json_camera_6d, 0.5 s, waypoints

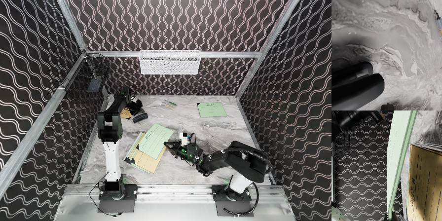R 1 193 797, -84 -33 43, 11 68 73, 3. L -166 4 1012, 52 32 79, 74 -63 -23, 0. Camera 879, 0 -63 -78
{"right": {"position": [0.001, 0.193, 0.797], "rotation": [0.532, -0.658, 0.533, 0.105, 0.676, 0.729], "gripper": 0.003}, "left": {"position": [-0.166, 0.004, 1.012], "rotation": [-0.424, -0.708, 0.565, 0.740, -0.630, -0.235], "gripper": 0.000}}

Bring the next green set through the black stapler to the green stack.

{"right": {"position": [0.034, 0.087, 0.908], "rotation": [0.732, -0.543, 0.412, 0.098, 0.683, 0.724], "gripper": 0.000}, "left": {"position": [-0.167, 0.010, 1.017], "rotation": [-0.432, -0.690, 0.581, 0.741, -0.639, -0.207], "gripper": 0.000}}
